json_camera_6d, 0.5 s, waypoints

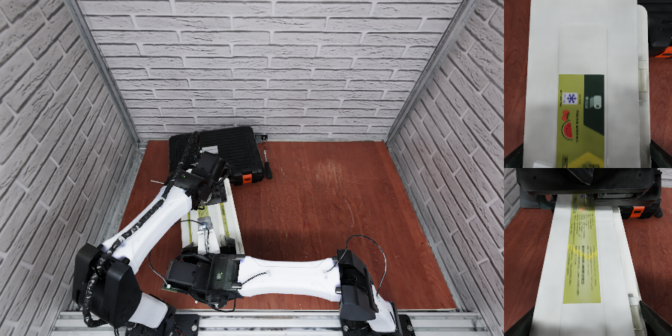R -118 208 727, -19 -25 95, 98 -15 15, 88. L -153 88 828, -13 16 98, 97 -17 16, 88. Camera 885, 1 -62 -78
{"right": {"position": [-0.118, 0.208, 0.727], "rotation": [-0.105, -0.955, -0.276, 0.977, -0.151, 0.153], "gripper": 0.088}, "left": {"position": [-0.153, 0.088, 0.828], "rotation": [-0.188, -0.973, 0.132, 0.973, -0.167, 0.157], "gripper": 0.088}}

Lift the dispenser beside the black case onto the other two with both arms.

{"right": {"position": [-0.117, 0.206, 0.727], "rotation": [-0.105, -0.956, -0.275, 0.977, -0.151, 0.152], "gripper": 0.076}, "left": {"position": [-0.151, 0.081, 0.828], "rotation": [-0.188, -0.976, 0.111, 0.974, -0.170, 0.152], "gripper": 0.076}}
